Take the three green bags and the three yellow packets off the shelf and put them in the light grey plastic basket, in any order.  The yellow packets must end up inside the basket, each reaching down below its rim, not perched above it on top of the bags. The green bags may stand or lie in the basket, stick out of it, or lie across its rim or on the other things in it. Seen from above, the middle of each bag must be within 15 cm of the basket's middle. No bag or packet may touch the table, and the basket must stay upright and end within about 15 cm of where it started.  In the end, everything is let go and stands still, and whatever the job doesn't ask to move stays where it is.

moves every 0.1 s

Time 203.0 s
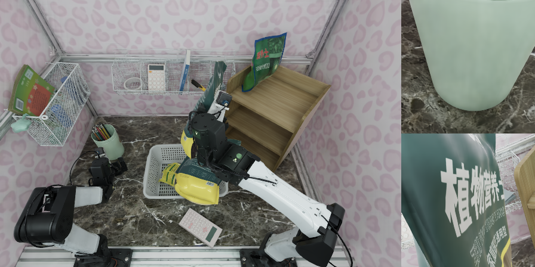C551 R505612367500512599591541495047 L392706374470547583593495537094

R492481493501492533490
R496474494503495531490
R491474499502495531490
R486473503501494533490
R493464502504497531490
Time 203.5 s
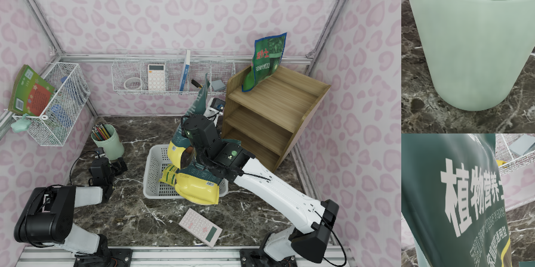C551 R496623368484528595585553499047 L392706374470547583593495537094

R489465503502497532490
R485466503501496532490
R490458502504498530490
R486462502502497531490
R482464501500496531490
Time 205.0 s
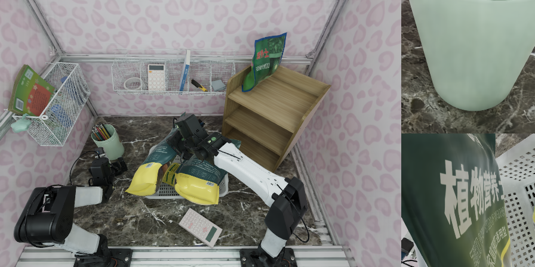C551 R471660365442565549559575470047 L392706374470547583593495537094

R481482507509499523490
R484481509512501521490
R489483509512502518490
R494487507510503515490
R497489505507504513490
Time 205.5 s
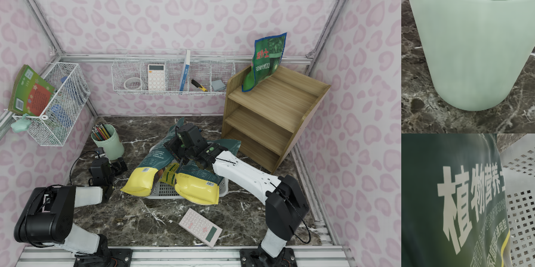C551 R467666366433556550551583476047 L392706374470547583593495537094

R499488504506504510490
R500491503504504509490
R501494503503504507490
R502497502503504506490
R503498502502504505490
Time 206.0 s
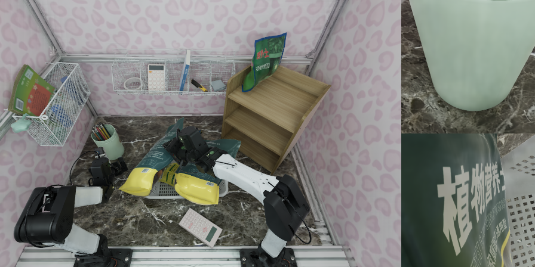C551 R466668367431551551547585479047 L392706374470547583593495537094

R503500501502504505490
R504503502501504504490
R504505502501505504490
R503505502500505503490
R504504502500505503521
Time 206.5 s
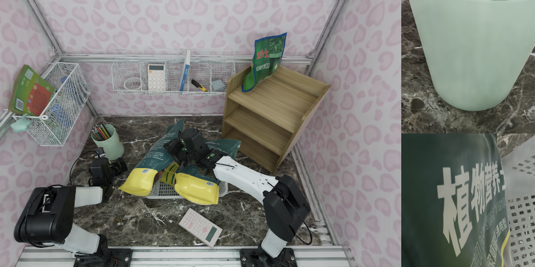C551 R466669367429548551545587480047 L392706374470547583593495537094

R504503502500505502521
R505503502500505502519
R503495504503504502500
R502489506505504503500
R501488506505504503500
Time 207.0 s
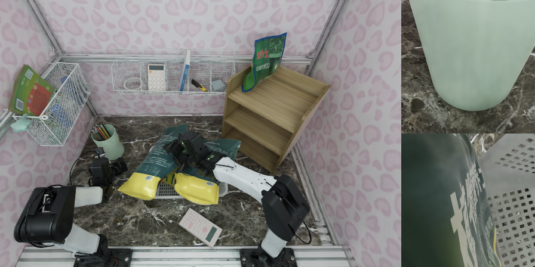C551 R467673366430552550546585475066 L392706374470547583593495537094

R502487506505503503500
R502487505505503503500
R501488504504502502500
R501489502503501502500
R501490501
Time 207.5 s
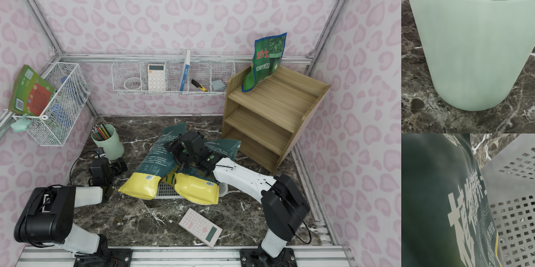C551 R467672367431549553544587476066 L392706374470547583593495537094

R501491500
R500493499
R500495499
hold
hold
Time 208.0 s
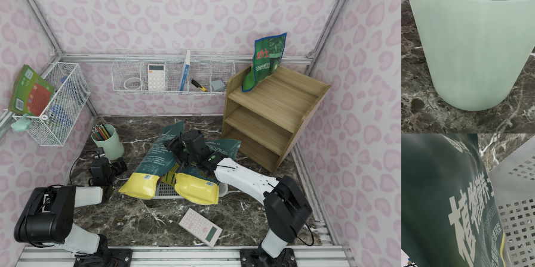C551 R467669367431547555542588478066 L392706374470547583593495537094

R499502499
R499502499
R499502499
R499502499
R499502499
R499502500
R499502500
R500502500
R508495493
R516488486
R529479476
R538472468
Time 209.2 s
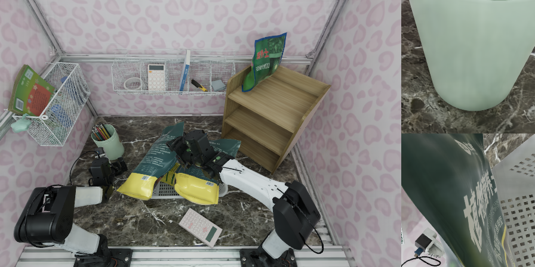C551 R472663364430546555541589479067 L392706374470547583593495537094

R540475473502502495500
R537484480504504491500
R532501495506508483500
R530517508506512477500
R528520517508514474500
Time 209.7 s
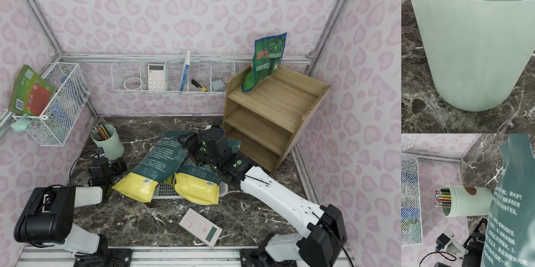C551 R484649360436540566543589487067 L392706374470547583593495537094

R528513521511515474500
R529507524512515474500
R529506527512516473500
R529506528512516473500
R529509530511517472500
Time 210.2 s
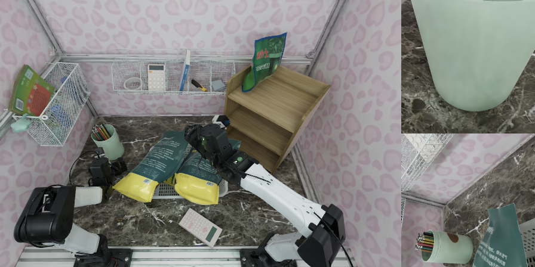C551 R493643368457537583560580495067 L392706374470547583593495537094

R530508531510518472500
R530503532511518473500
R531498532512518474506
R531496532512519474506
R530494531511519474506
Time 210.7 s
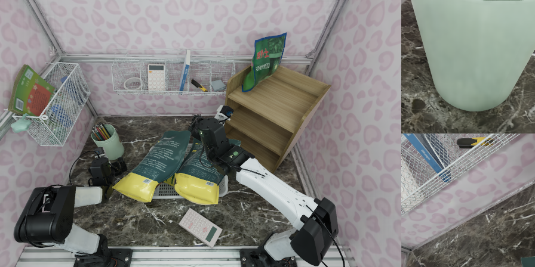C551 R502638379483528594577564495073 L392706374470547583593495537094

R529493531510519474500
R529492530510520474500
R529491529509520474500
R528490528508520474505
R528488527508521475505
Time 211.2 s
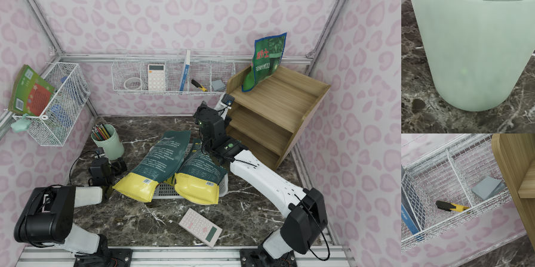C551 R512629389509513599588545487078 L392706374470547583593495537094

R528486526507521475500
R527486526506522475500
R526485525505522476500
R525484524504522476500
R525484523503522476500
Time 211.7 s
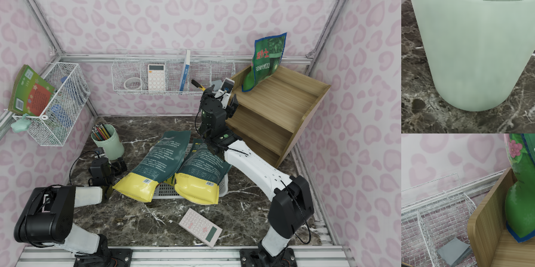C551 R522618399533494594591526469079 L392706374470547583593495537094

R525484523503523477500
R525484522502523477500
R525484522501523477500
R522486520500521479500
R520488518499520480500
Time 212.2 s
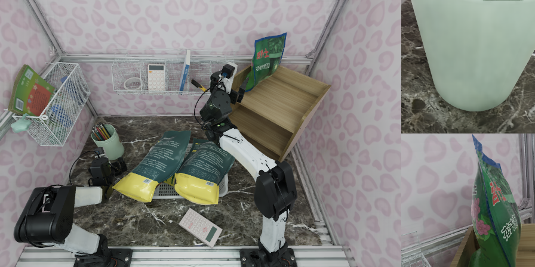C551 R533605406554474580584513447079 L392706374470547583593495537094

R511499513496514485500
R502509511494509489500
R496516510492504492500
R493519512492502493500
R491523514491501494500
